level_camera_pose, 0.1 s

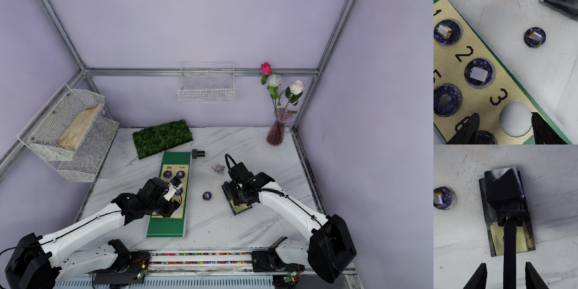R 105 785 353, -8 96 28, 98 2 21, 41. L -186 795 337, 35 83 43, 76 1 -65, 57. Camera 897, 0 77 63, 100 0 0
R526696338492596528598502521041 L454699334535583543576501435057

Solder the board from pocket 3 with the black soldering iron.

R528694336495596527598500520029
